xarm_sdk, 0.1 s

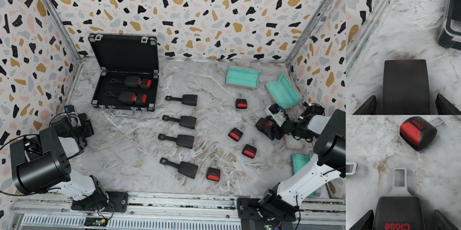R 355 -360 17, 49 58 -65, 77 -64 1, 69. L 308 458 20, 74 25 -62, 32 -95 -1, 69. Camera -94 32 823, 51 2 -86, 5 -100 0
right.set_servo_cartesian([354.8, -359.9, 17.0, 178.9, -49.7, 51.0])
right.set_gripper_position(638)
left.set_servo_cartesian([308.5, 457.6, 20.0, -179.5, -51.5, 18.1])
left.set_gripper_position(645)

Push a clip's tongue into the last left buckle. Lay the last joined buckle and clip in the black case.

right.set_servo_cartesian([352.7, -356.2, 13.6, 180.0, -49.7, 50.2])
right.set_gripper_position(266)
left.set_servo_cartesian([308.3, 456.8, 14.5, -180.1, -50.7, 18.7])
left.set_gripper_position(273)
